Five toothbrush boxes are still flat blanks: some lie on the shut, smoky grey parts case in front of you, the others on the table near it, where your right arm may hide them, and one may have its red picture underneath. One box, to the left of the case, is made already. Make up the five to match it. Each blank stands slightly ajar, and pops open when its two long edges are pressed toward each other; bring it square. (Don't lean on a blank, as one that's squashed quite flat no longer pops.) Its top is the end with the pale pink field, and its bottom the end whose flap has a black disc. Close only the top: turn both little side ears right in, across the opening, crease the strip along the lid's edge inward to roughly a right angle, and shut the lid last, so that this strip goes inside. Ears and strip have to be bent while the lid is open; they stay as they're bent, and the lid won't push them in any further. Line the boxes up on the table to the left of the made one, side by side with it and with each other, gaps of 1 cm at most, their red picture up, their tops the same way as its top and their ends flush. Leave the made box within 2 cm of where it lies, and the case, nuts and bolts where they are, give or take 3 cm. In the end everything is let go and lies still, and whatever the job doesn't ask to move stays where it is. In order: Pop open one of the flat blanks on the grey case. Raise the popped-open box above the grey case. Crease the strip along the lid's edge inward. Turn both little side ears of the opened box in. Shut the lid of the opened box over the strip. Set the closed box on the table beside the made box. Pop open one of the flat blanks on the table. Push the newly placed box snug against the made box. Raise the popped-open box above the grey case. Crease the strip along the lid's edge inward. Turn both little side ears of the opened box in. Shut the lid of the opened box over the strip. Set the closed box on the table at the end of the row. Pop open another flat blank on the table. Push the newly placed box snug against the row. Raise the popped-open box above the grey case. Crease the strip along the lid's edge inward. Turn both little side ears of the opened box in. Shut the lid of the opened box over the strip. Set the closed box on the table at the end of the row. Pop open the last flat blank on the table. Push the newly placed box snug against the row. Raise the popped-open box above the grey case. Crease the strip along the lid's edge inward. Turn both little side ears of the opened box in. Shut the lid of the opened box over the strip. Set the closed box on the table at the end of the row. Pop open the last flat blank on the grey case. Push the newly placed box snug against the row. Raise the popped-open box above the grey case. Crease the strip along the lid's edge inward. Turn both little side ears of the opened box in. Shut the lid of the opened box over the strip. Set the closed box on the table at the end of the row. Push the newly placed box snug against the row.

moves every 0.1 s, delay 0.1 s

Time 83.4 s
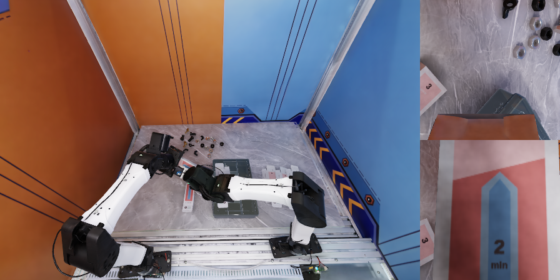C547 R479667356468553579546436562048 L459662364523578558545439565067

L500504501
L500503501
L500502501
hold
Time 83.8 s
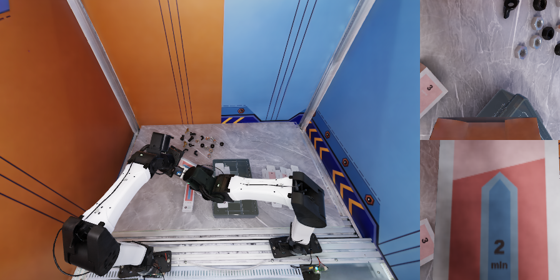C547 R479667356468553579546436562048 L459662364523579557547440565067

hold
hold
hold
hold
L500499500501500500469
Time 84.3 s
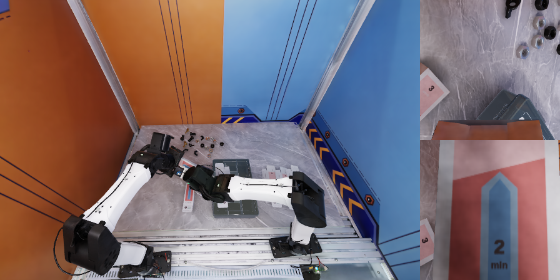C547 R479667356468553579546436562048 L459663364523579557547440565067

L500499500501500500469
L500499500501500500482
L500499500501500500488
L500499500501500500488
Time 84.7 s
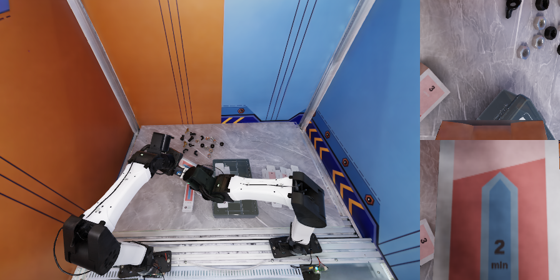C547 R479667356468553579546436561048 L459663364523579557547440565049

L500499500501500500488
hold
hold
L499498500
L499498500
L499498500
hold
L499498500
L499498500
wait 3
R500500500500500500523
R500500500499500500523
R500500500500501500516
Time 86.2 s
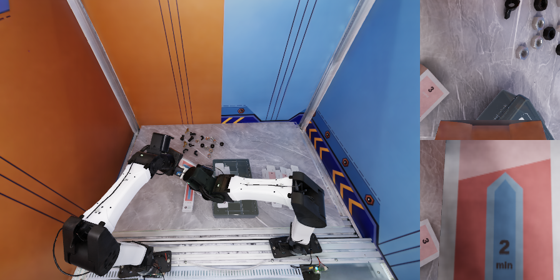C547 R478667356468553578546436562061 L459663365523579558547439564048

hold
L501502500
hold
R501499502
R501499501
R503491492
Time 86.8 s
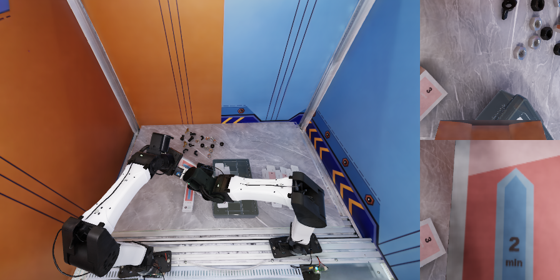C547 R478667356468553578545436562069 L459662365523578558548439563048

R505483483
R512476474499502501500
R518469471498503502500
R522472475498505502500
